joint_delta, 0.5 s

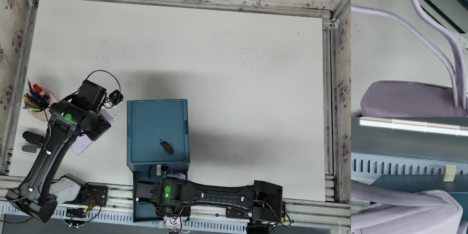R joints 88 93 77 -77 -13 -98, -31 -30 130, -21 -5 -98, -11 99 -3, 47. L joints -22 74 85 -90 1 22, 204 218 239, 18 -9 -98, -69 -72 -6, 48. Camera -83 -37 1455, 26 2 -97, 8 -100 0

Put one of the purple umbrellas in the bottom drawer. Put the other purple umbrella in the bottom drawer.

R439545419616494427456 L500500500500500500455
